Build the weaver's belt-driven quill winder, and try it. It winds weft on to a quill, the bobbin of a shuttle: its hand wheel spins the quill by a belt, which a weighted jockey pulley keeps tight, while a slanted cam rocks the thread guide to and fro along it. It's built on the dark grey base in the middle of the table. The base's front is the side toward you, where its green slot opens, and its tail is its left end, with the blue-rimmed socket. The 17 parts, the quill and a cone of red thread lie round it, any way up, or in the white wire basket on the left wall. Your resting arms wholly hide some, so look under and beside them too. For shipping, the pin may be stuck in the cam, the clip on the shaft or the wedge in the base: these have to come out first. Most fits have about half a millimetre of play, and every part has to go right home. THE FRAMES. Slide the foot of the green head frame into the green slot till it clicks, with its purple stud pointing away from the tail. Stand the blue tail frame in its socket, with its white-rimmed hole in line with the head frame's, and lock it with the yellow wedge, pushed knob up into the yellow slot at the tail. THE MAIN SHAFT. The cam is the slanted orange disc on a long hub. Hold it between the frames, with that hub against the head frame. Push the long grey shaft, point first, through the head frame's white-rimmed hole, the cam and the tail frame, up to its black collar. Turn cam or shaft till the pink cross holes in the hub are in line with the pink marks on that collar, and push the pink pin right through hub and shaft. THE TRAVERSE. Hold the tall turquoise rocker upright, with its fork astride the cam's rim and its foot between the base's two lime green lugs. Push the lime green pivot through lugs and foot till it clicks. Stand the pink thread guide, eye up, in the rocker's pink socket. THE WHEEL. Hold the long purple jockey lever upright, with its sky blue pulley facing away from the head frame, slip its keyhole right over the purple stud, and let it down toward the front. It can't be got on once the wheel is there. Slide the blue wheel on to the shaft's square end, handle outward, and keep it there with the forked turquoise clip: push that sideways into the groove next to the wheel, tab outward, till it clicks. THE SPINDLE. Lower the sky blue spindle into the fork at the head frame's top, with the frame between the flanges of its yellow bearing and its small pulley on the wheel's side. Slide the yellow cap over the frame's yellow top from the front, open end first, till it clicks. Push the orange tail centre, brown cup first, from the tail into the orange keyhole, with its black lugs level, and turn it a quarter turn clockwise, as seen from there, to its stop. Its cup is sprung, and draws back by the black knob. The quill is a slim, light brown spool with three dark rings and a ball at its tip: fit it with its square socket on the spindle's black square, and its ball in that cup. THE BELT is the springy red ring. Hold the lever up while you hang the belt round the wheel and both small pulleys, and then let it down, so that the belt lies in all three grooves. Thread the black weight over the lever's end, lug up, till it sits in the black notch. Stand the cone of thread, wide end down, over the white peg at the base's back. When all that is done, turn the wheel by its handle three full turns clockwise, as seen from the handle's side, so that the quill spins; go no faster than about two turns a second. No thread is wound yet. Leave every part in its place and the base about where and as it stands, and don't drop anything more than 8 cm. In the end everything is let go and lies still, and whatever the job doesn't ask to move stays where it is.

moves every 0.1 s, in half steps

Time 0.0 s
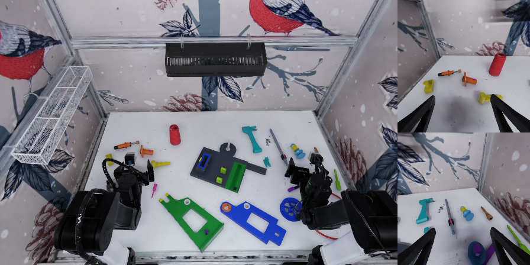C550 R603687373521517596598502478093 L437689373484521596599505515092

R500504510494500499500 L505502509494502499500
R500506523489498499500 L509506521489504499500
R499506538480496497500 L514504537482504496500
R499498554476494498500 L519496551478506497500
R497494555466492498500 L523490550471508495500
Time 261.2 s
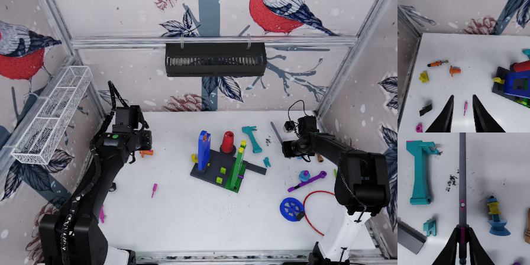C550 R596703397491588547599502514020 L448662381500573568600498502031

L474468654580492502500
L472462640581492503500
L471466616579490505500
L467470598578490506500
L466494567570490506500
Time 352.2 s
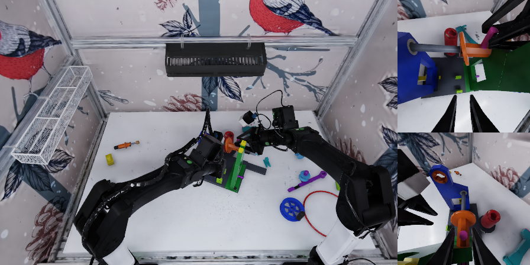C550 R535666382418550527538513591029 L519679364542573554588483455022

R501496502
R501496502
R501496502
R501496502
R501496502
R501496502
R501496502
R501496502
R514490499 L493488485
R528484496 L487478467
R541476494 L459460450498496501500
R547468492 L434440440500492503500
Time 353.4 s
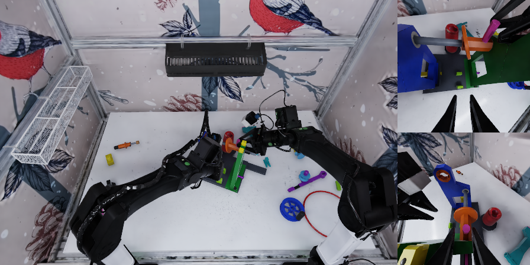C550 R538665380417551525537516591029 L516678360541574553588483456022

R545466496504502499500 L397428451499486506500
R540462500510502500500 L368434466497480512500
R527470519508510494514 L339458485489472521500
R522478539506518488514 L322476495482468529500
R530492568499536476508 L320478495478468530500
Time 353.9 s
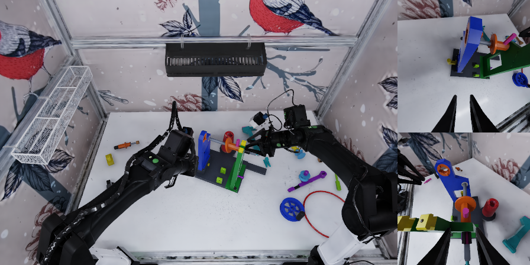C550 R544664378420554525541519589043 L490667358527579556595487472022

R542504591493552468500 L324466491478470527500
R559524616486572458500 L333460477478472524500
R575544627481586452500 L344458461476476521500
R588566634481596452500 L370466449477480515500
R598574637485602451500 L389470444477484513500
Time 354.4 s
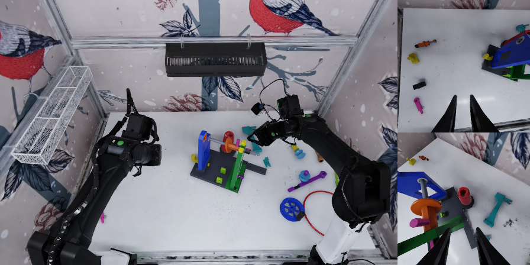C550 R553672393449576541575516564043 L457661358503587549600498497022

R593594631491594459500 L422474444479490509500
R581608625496586465500 L443474448484494505500
R563610608502568476500 L470480460490500503500
R546602603511556484500 L487486470494502502500
R530574598518542491500 L499486478
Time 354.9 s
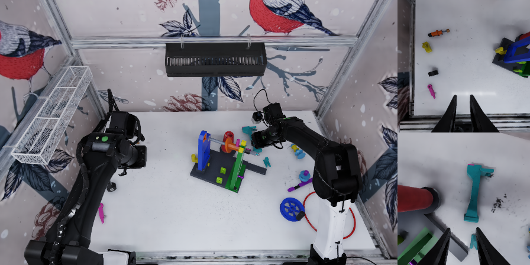C550 R564698405482589541595506529043 L448660353498591540600501503022

R521556593522532493500 L501482484
R513540583522524496500 L502482486
R508530577522518496500 L500482487
R507508568523514497500 L501482489
R506490564523512497500 L501486494
